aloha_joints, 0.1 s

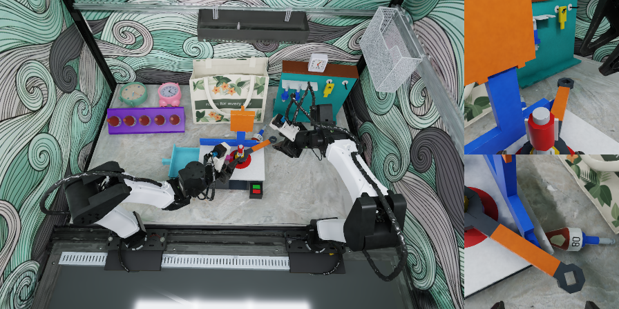R joints 7 74 56 -38 -32 -49, 303 -180 194, 42 58 -69, 88 -46 14, 54. L joints -59 85 24 55 -17 1, 245 -16 185, 73 -67 -10, -68 -73 -5, 46. Camera -194 -12 931, 51 0 -86, 1 -100 1
[-1.038, 1.484, 0.419, 0.961, -0.290, 0.024, 0.48, 0.124, 1.286, 0.977, -0.665, -0.563, -0.847, 0.56]

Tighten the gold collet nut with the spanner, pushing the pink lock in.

[-0.901, 1.271, 0.383, 0.676, 0.054, 0.306, 0.42, 0.150, 1.480, 1.202, -0.926, -0.445, -0.953, 0.57]
